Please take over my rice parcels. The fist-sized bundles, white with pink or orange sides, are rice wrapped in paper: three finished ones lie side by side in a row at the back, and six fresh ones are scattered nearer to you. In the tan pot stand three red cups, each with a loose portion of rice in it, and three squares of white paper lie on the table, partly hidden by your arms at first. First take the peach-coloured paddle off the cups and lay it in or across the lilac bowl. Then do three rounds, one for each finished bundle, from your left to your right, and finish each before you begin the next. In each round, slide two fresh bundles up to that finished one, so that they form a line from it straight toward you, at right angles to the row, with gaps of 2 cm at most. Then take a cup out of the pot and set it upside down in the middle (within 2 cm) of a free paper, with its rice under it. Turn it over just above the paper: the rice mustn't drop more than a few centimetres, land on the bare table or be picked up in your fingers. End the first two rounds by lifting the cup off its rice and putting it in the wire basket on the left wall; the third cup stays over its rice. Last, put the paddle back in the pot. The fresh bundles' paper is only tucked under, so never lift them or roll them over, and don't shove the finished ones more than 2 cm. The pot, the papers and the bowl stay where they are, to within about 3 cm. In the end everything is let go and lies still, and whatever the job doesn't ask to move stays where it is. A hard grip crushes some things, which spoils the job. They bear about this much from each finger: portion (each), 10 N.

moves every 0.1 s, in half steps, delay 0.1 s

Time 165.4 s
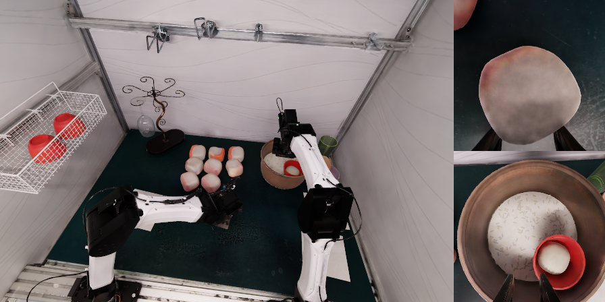C546 R567655398520586547596492475025 L501693350513590541596500471051

R522550497481508496500 L532502577504498500500
R518548496483506496500 L530502577
R516546496486506498500 L527504573504500501500
R513548492484506498500 L525504573504498501500
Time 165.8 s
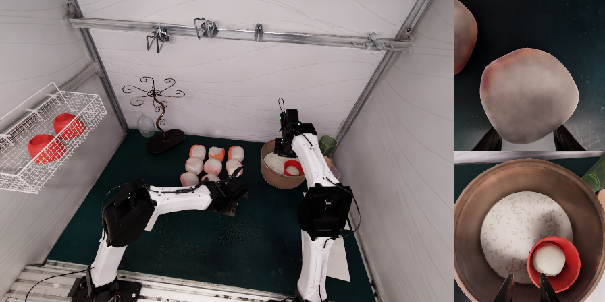C546 R568655399521587546596491474025 L506693362513589543596499474051

R513548492484506498500 L520506564
R513548492484506498500 L520506560502498502500
R511544495486504498500 L512508549
R509528495492504499500 L509508541
